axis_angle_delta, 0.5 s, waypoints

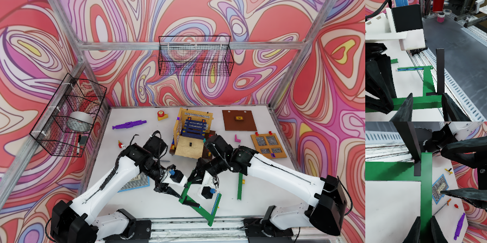R 142 27 210, -20 75 -63, 34 65 67, 14. L 90 66 243, -42 -77 -49, -88 48 0, 36. Camera -119 63 905, 63 -1 -77, -2 -100 -1

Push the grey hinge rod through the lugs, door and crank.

right position: 0.3 0.1 0.1; rotation: 0.04 -0.27 -0.96 1.0; gripper: 0.0
left position: 0.6 3.0 1.3; rotation: -0.14 -0.68 -0.72 2.2; gripper: 3.7
